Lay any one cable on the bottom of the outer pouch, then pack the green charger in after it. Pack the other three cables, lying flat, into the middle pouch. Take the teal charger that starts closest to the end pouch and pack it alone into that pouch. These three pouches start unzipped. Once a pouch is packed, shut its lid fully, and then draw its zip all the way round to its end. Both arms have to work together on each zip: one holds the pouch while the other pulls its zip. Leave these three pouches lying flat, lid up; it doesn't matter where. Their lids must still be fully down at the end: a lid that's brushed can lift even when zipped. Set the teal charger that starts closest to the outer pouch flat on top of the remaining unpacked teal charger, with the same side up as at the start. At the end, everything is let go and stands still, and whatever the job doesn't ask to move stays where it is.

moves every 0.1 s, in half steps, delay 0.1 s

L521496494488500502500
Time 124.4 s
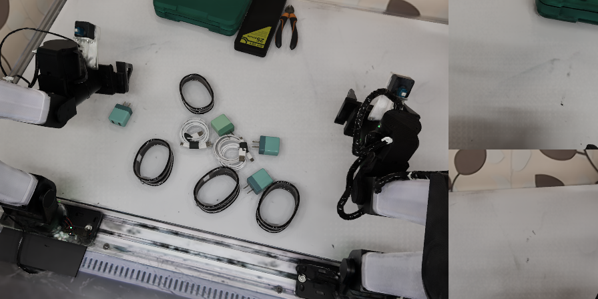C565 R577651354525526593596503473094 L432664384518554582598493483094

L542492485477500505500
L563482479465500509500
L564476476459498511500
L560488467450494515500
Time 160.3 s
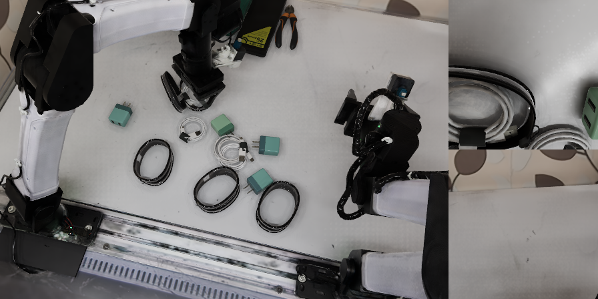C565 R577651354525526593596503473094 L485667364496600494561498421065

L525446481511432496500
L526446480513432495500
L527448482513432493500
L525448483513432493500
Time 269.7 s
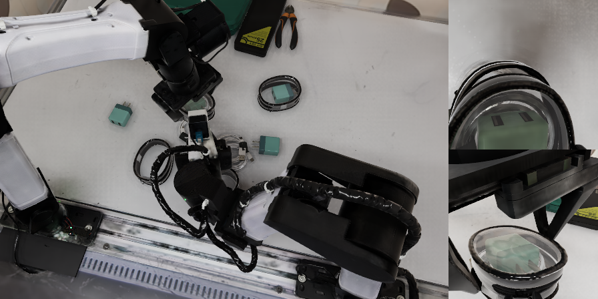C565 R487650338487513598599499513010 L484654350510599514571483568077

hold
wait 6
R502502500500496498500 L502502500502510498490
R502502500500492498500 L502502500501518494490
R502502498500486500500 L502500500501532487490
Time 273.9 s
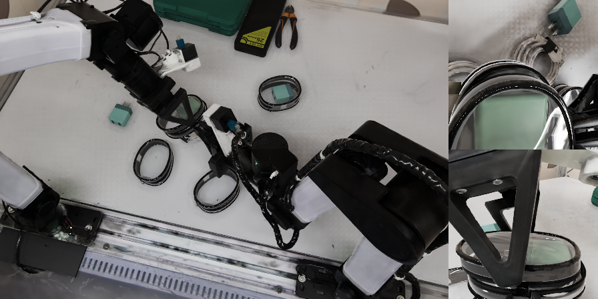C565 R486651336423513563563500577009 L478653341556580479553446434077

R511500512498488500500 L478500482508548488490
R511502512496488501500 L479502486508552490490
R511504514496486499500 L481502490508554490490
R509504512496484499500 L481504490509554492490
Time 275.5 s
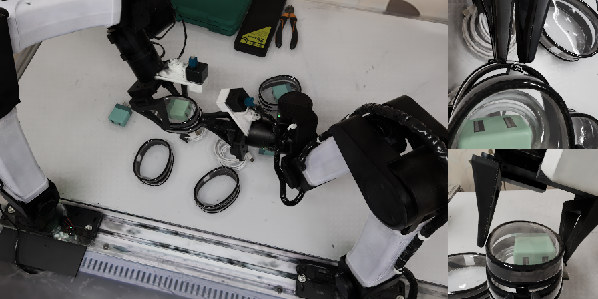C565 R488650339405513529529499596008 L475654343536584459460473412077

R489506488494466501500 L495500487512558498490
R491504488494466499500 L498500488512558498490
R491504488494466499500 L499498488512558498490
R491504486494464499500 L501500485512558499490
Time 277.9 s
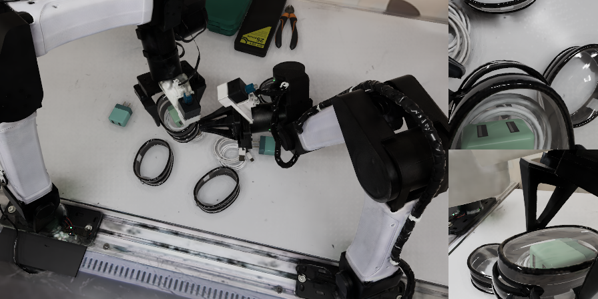C565 R487651336401512493493504600007 L475654342509593465413490452077

R500498510 L504498491
R500498510 L504498491
R500498510 L504498491
R500498510 L504498491
R500498510504504499500 L504498491
R500498510504504499500 L504498491
R500498510504504499500 L504498491
R500498510506504499500 L504498491
R500498510506504499514 L504498491
R500498510506504499512 L504498491
R500498510506504499507 L503498493
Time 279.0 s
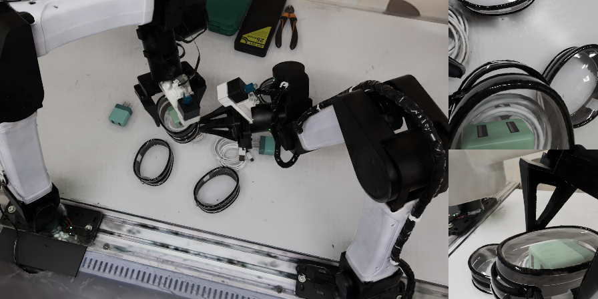C565 R487651336401512492493504600020 L475654341508593463412489455077

R500500510506504499500
R500500510506504499500
R500498510506504499500
R510498510506504499500
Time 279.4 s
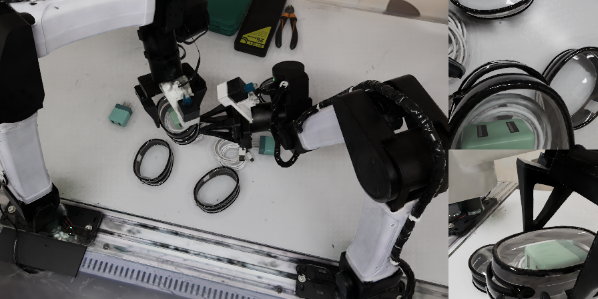C565 R487651336401512492492505600020 L475654341508593463412489455077

R520496510506504499500
R529496510506504499500
R535494511504506499500
R535494509504506499500 L498496498
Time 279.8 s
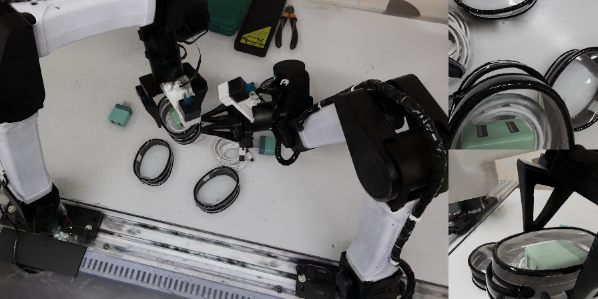C565 R488651336401512492492504600020 L476654341509593464412491454077

R534492507504506499500 L491496496
R536494505 L487498495
R538496504 L483500495499500506490
R538496504 L481500496500502508490
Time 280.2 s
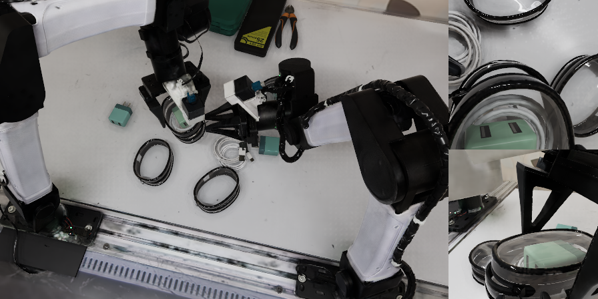C565 R490650337401512492492503600020 L478654341513592463413493452077

R532496506 L481500496500502508490
R515492485 L489506515509500502490
R501490467497488505500 L499510533514498499490
R498488462497486505500 L503510534516498497490
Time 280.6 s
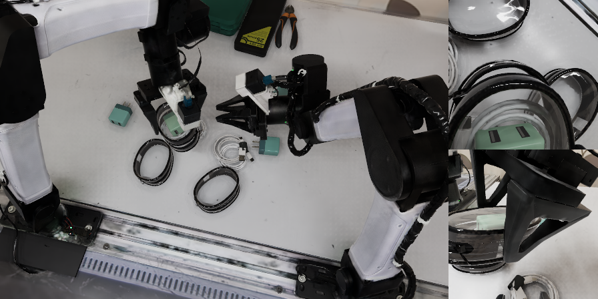C565 R496651343401515503503501600020 L475653336506589455412484455077

R498488462497484507500 L507506535517498494490
R498488462497484507500 L509506533515498495490
R496488462497486507500 L507502525511498496490
R497492466495486505500 L507500513507500496490
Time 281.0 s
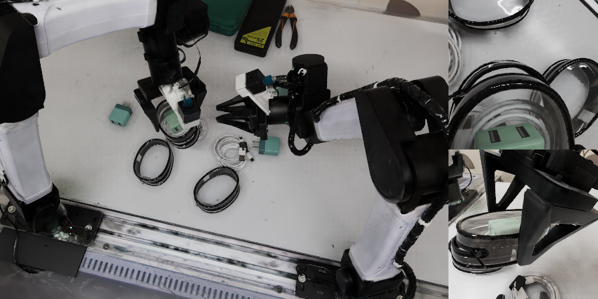C565 R496651343401515501501500600020 L475654339508591460412487454077

R498498472495490505500 L506498507
R500502482495492503500 L502496502
R502504489 L502496500
L502494498
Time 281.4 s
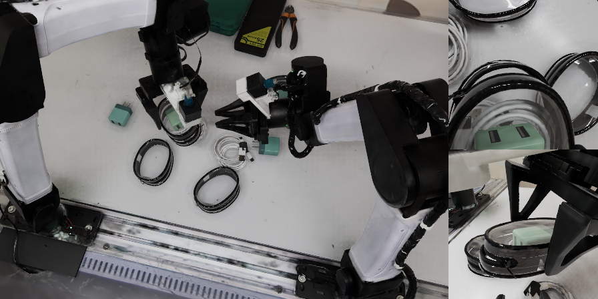C565 R495649339401512496496502600020 L476654340508592462412489454077

L500496498
R500504502 L500496498
R501504504
R501504504
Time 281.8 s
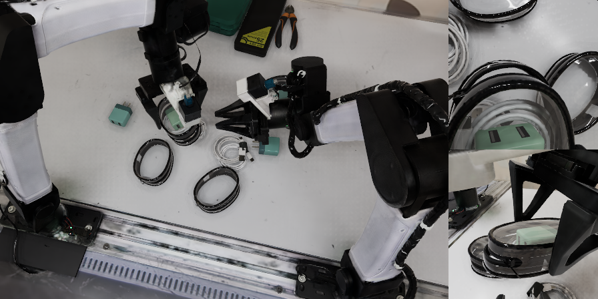C565 R495649338401512495495502600020 L476654340509592463412490454077

R501504504
R501504504
R501504504
R501502504
R501502504
R526500505
R552498505
R573492507500508498500
R583486507500512500500
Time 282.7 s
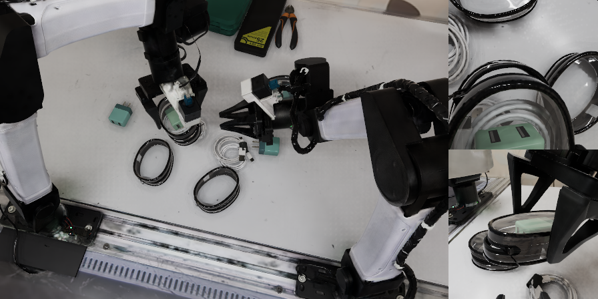C565 R501651340401514498498503600020 L476654340509592463412490454077

R579484496498524498500 L492508520499486504490
R571482495498532498500 L482514543498474509490
R569482498495542497509 L471522565497460513490
R568484512497548495509 L468532580495454515490
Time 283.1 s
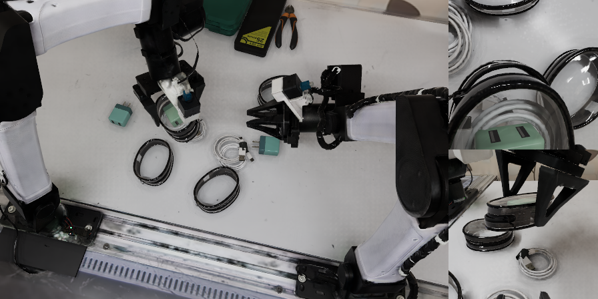C565 R513650339402515512513506599023 L474653345512593464417490445077

R548484523499538494505 L477536556493466516490
R550486524499540494500 L475540554492466518490
R556488525498544492500 L473540559493462518490
R546492517499536494500 L480534549495470515490
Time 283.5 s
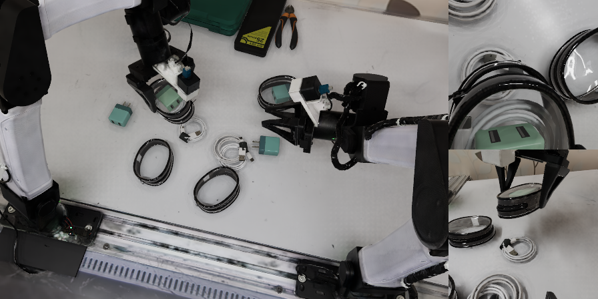C565 R521649340406518530532508594028 L470656355514592464430484431077

R554488521499540494500 L471538557493464518490
R558490523497544495500 L470540563493460518490
R548494516497538495500 L478536550493468516490
R553490518499542494500 L471544555493466518490
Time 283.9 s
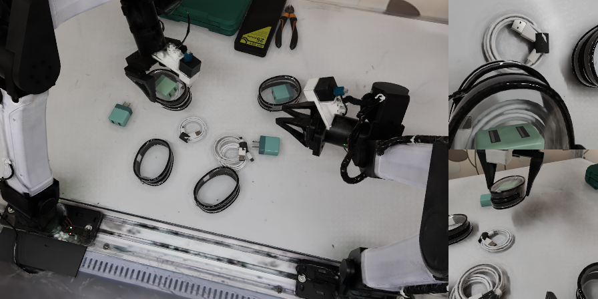C565 R529649342414522547549509586028 L466659365516593466445480419077

R557490519498546492500 L469550558492462518490
R550492516499538494500 L477544548493470516490
R559490518499542494500 L479556535493476514490
R565494519495548495500 L484564522494484511490
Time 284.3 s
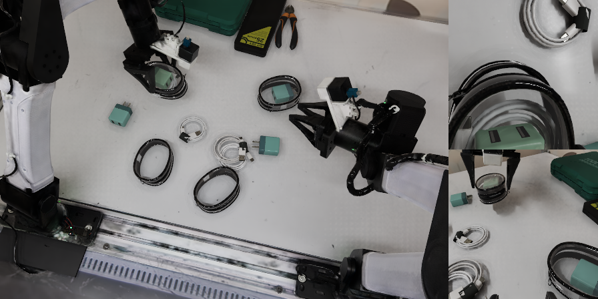C565 R536648344424525560563509577028 L462663372517593466460475412077

R577494517494556493500 L491564516496490509490
R581492518494560493500 L495566513498494509490
R584496519492560493500 L493554508497496507490
R585502517489562494500 L493544506497496507490
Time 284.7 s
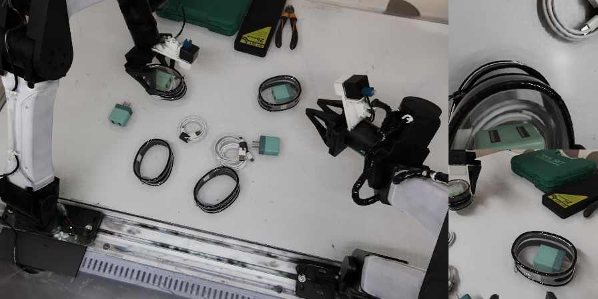C565 R546646346442529576581506559028 L462668373516593466463474411077

R587504514489562494500 L495536503497498507490
R588504512489564494500 L495534503497498507490
R588504510491562496500 L492534502497498505490
R581504507491556496500 L494534501497500505490
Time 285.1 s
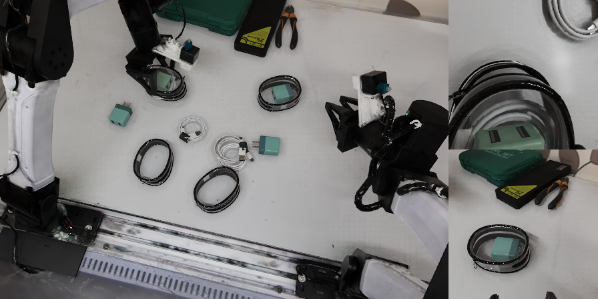C565 R555646348462534586592505538028 L462669374516593467464474410077

R573504505493550497500 L494530501
R552500503496536499500 L496520501
R546496503498532498500 L496508503
R542492504500528498500
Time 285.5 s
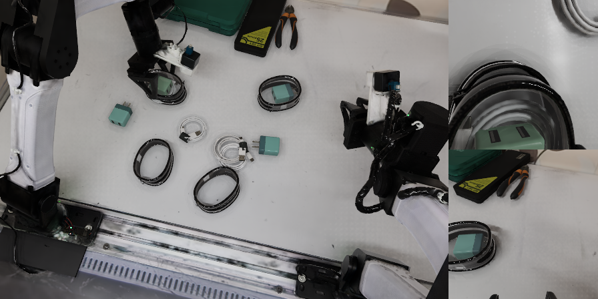C565 R564648348481540590598505518028 L462673374514593465465472411077

R540486504502526498500
R536484507504526497500
R536480507505524497500
R537476509507524496500
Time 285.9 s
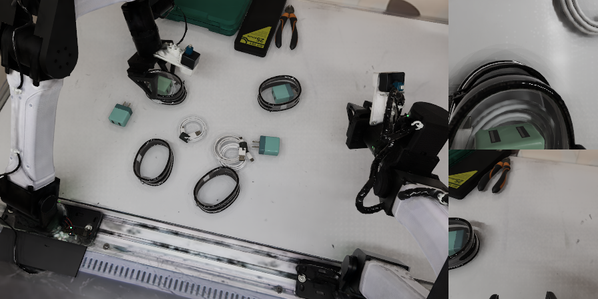C565 R568650348490543590600504509028 L462673374514593465465472411077

R535474509507522496500
R528474508505534495500
R524472507505546493500
R520470508505540495500
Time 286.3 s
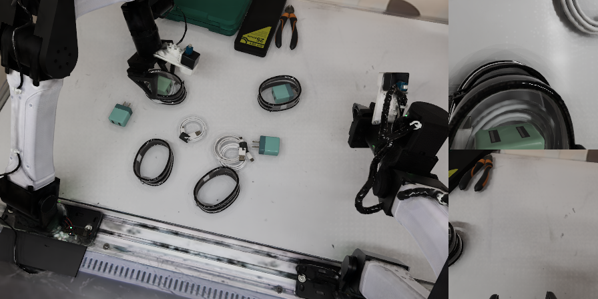C565 R569651348500545589600502499028 L462673374514593465465472411077

R526470507507532496500
R532470508510524498500
R526468509512518499500
R520466510512512499500
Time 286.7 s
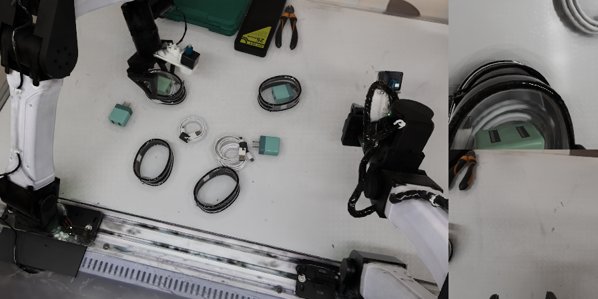C565 R570651348509547588600500490028 L461673374515593465465472411077

R517466511512510499500
R510466510512508499500
R506472509510504500500
R503482505508502498500
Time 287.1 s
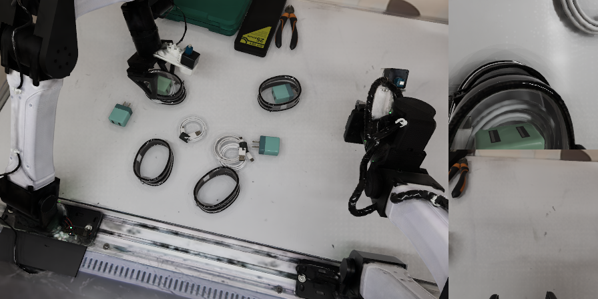C565 R572649349512544589599500486028 L461673374515593465465472411077

R503490504
R498496502
hold
hold
